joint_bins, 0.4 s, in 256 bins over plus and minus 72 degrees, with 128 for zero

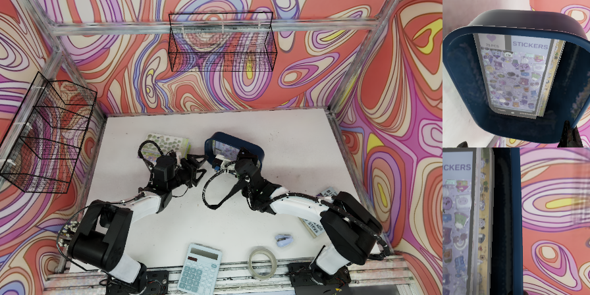R joints 45 95 50 25 42 -70, 395 -73 185, 97 1 -25, 25 -12 96, 6. L joints -21 94 38 33 29 -86, 374 74 133, 59 -74 -33, 31 -17 93, 64. Camera -84 30 937, 55 -3 -83, -5 -100 0

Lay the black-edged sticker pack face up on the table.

130 129 124 138 132 121 0 122 144 136 143 122 124 183
